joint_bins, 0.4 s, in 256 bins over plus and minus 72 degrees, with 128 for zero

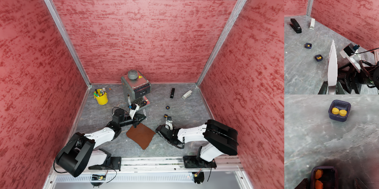R joints 59 91 30 -4 37 55, 231 -116 16, 69 -5 -72, -6 -100 1, 53. L joints -27 73 21 38 40 -12, 248 55 175, 36 -91 -20, -84 -41 35, 8. Camera -139 79 870, 64 -2 -77, -2 -100 1

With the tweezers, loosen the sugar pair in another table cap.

128 125 129 123 128 128 145 128 128 128 128 128 128 0
